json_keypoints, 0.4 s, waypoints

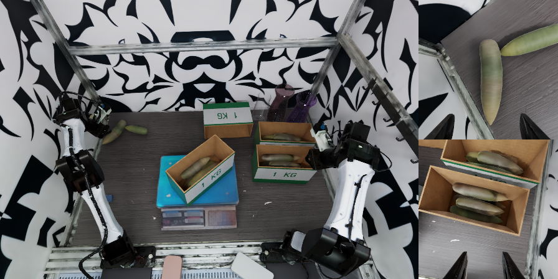R 267 -385 271, 48 8 -87, 17 -99 0, 36. L 551 496 127, 53 -11 -84, -52 -82 -22, 69. Camera -117 -9 959, 57 -1 -82, -3 -100 -1
{"right": {"points": [208.7, -394.9, 375.9, 262.1, -357.5, 271.3, 271.4, -412.5, 271.3]}, "left": {"points": [487.9, 508.7, 227.7, 527.9, 459.2, 116.7, 574.4, 532.0, 136.3]}}

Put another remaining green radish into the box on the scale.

{"right": {"points": [208.7, -394.9, 375.6, 262.0, -357.4, 271.1, 271.3, -412.7, 271.0]}, "left": {"points": [525.6, 508.3, 129.6, 560.9, 456.2, 17.7, 608.0, 532.9, 34.2]}}
